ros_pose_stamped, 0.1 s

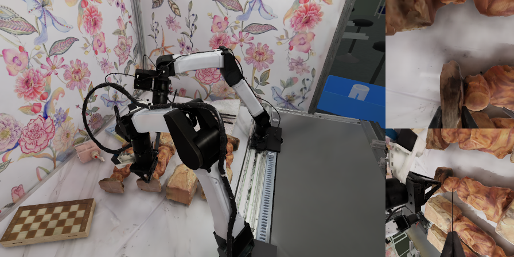R 371 2 175, -12 61 -78, 25 -74 -62, 2. L 345 150 74, 0 -1 -100, 15 -99 1, 23. Camera 11 595 675, 28 -75 -59, -94 -34 -1
right_pose: {position: {x: 0.3711, y: 0.0024, z: 0.1750}, orientation: {x: -0.933, y: -0.140, z: 0.016, w: 0.332}}
right_gripper: {position: 0.0016}
left_pose: {position: {x: 0.3447, y: 0.1495, z: 0.0738}, orientation: {x: 0.997, y: 0.075, z: -0.001, w: 0.003}}
left_gripper: {position: 0.0235}

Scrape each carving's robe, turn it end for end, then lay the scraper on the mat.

right_pose: {position: {x: 0.3752, y: -0.0114, z: 0.1570}, orientation: {x: -0.939, y: -0.120, z: 0.037, w: 0.321}}
right_gripper: {position: 0.0000}
left_pose: {position: {x: 0.3419, y: 0.1518, z: 0.0718}, orientation: {x: 0.997, y: 0.075, z: -0.007, w: 0.000}}
left_gripper: {position: 0.0000}
